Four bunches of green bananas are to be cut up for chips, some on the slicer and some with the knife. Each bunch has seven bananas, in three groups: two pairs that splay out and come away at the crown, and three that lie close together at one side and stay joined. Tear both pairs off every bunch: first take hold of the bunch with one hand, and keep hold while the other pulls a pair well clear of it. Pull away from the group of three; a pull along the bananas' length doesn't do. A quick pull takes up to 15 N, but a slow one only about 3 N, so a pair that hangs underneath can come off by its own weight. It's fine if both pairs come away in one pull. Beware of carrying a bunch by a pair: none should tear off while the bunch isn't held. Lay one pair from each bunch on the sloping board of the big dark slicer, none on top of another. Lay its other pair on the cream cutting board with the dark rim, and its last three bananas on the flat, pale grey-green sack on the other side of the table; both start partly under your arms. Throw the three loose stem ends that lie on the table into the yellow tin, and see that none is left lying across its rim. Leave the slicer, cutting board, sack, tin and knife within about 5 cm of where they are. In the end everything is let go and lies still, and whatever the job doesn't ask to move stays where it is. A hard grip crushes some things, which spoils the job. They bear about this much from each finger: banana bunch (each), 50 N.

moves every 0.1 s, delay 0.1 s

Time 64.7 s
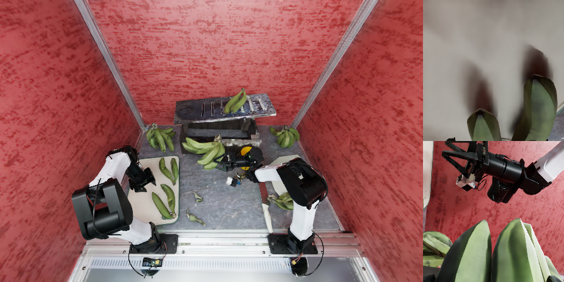C550 R502650339401494488509403476073 L426677320523597492581485557045

L546442518514501478506
L550441522516501477516
L552440526518501476513
L552438527518500476519
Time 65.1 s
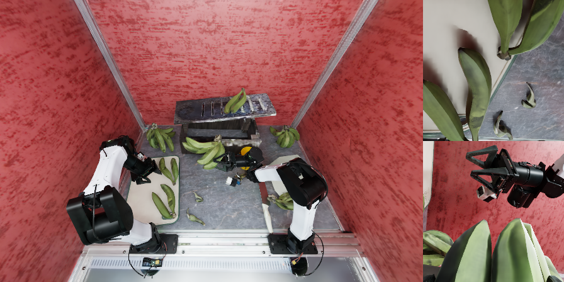C550 R502650339401494489508403477073 L436661327540592504578464552059

L551437528518500476513
L551436529518500475520
L550435529518500475513
L548439530518501475509
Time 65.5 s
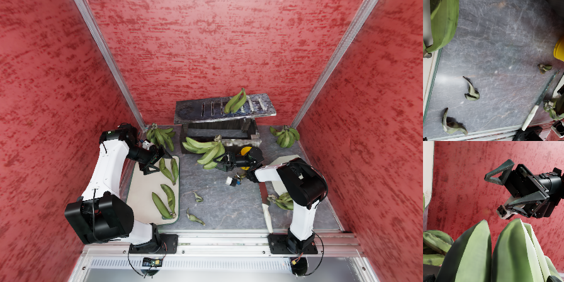C550 R502650339401494489508403477073 L450645336557580518569442542084

L546443530518501476500
L541452530517502478500
L537458529516502480500
L525467522513501485500
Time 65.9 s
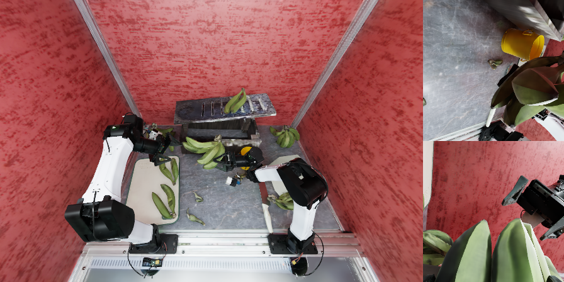C550 R502650339401494489508403477073 L463632343571565526557425533089

L515475516510501489500
L507481511508500493500
L505484508506501495500
L504486506506501496500
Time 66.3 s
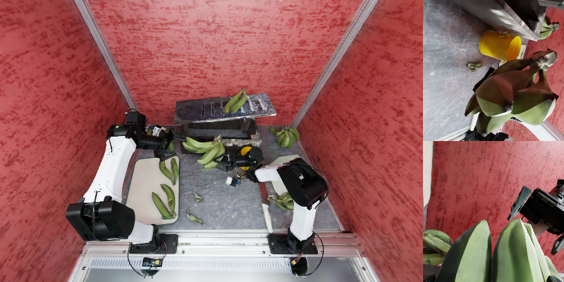C550 R502650339401494489508403477073 L467629347576558529551419530089

L504487506506501496500
L503490505505501497500
L502493503504501498500
L501495502
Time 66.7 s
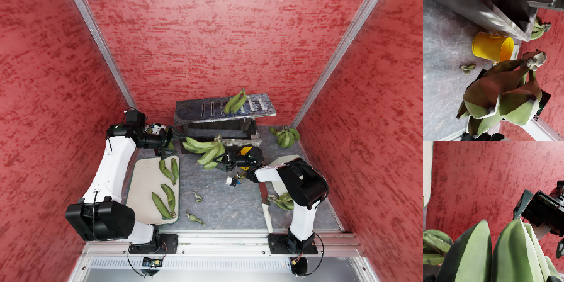C550 R502650339401494489508403477073 L468626348577555531549417526089

L501497501
hold
hold
hold
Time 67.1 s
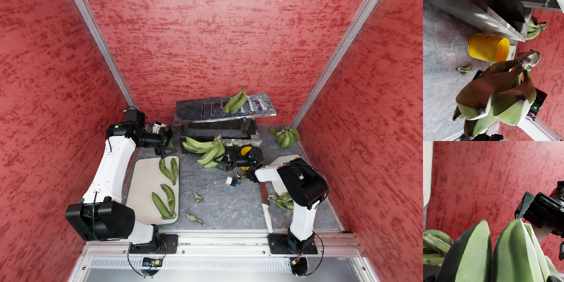C550 R502650339401494489508403477073 L468625348578554532548416524089

hold
L509504505500499501500
L517508512500497502500
L525515515500497502500
L526522516499496502500
L522524515499496502500
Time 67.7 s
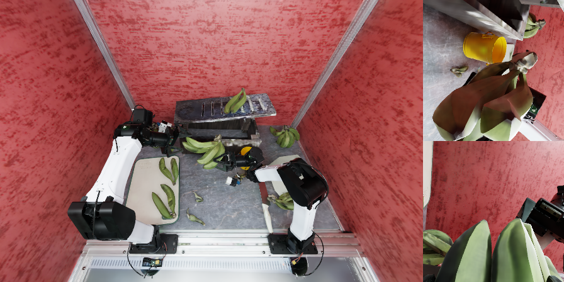C550 R502650339401494489508403477073 L475627350579553530548416524089

L519521514500496502500
L513518512500496502500
L511517509499497502500
L506513507500498502493
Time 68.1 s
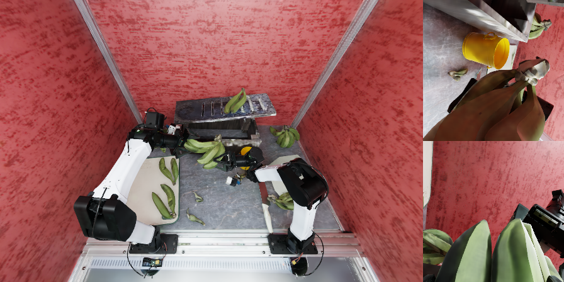C550 R502650339401494489508403477073 L482632353578554530548416525089

L502511506500498502493
L501509505500499501486
L501508504500499501486
R500502498 L501508504500500501486
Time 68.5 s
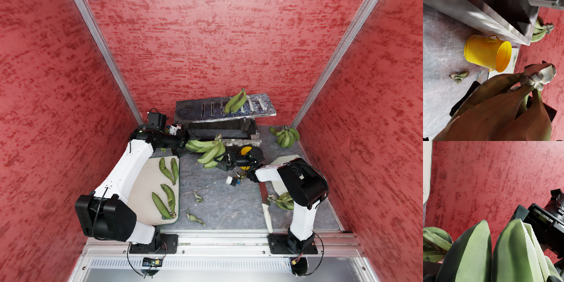C550 R503649340401494490508403476073 L483633353577555531549417526079

R499503498 L502507504500500500486
R499503497 L502507503500500500486
R499503497 L502506503500500500486
R499502497 L501505502501500501493
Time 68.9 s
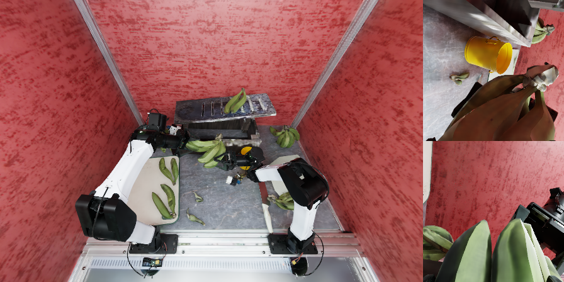C550 R503649340401494491508403476073 L483634354577555532549417527070

R499501497 L501503502501501501493
R499501497 L495499506501501501493
R499500497 L490495510
R499500497 L482489515
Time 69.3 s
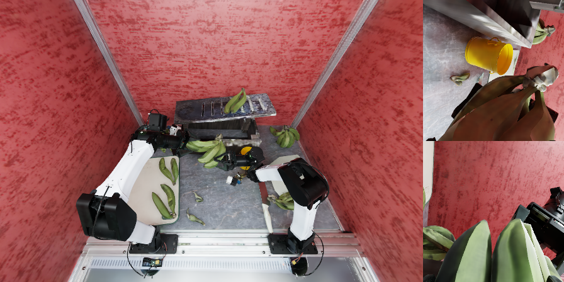C550 R503650341401494491507403477073 L483634354577555532548417527070

R499499496 L477485517
R499499495502497501490 L474482517503499501490
R500500494502496501490 L473482515505497502490
R501500494503496500490 L472480517507496502490
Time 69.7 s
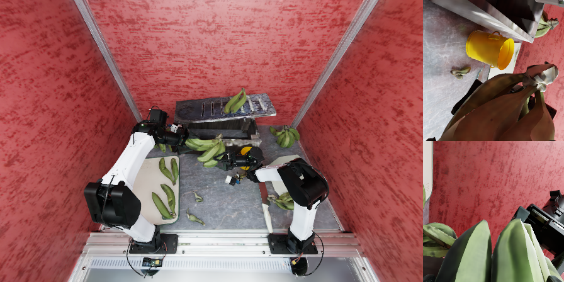C550 R503650342400494494507402479073 L482634356579556524549418529070

R502501495503496500490 L471481518508495503490
R501504502 L477483514504496502490
R500505504 L479485512503495502490
R500505505498502499490 L478484512503495502490
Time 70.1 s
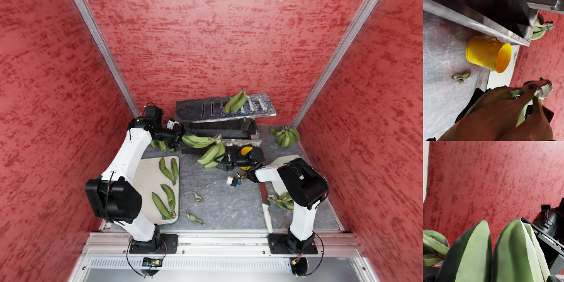C550 R503648339401493488510404475073 L478632359579555525550417525070

R500505505498502499490 L477484512503494501490
R500505507497503499490 L479483509503495501490
R500506511494505498490 L487483501
R500506512493506498490 L492482497
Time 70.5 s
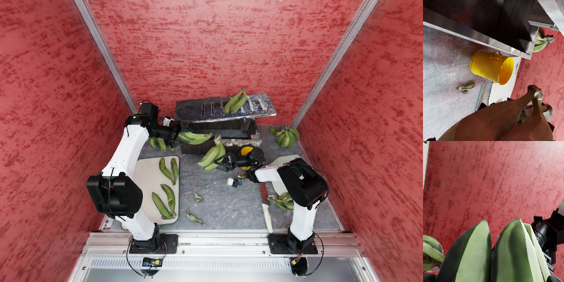C550 R503648336402493484512405471073 L473632364577557530551418527070

R499506511493505498490 L494483495
R499505509494505499490 L494484495
R500504507496504499490 L494484495
R500503504497502500490 L494484495
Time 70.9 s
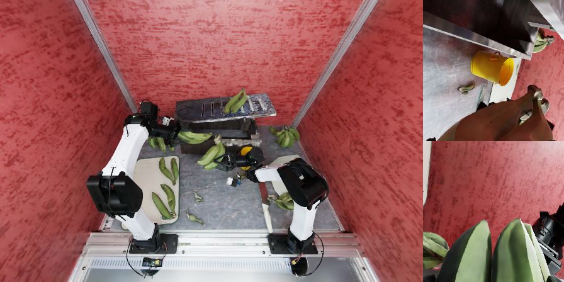C550 R502649338401494487510404474073 L472631365576557530551418526070

R500502501 L495486495
L498490495
L501493495
L503493496
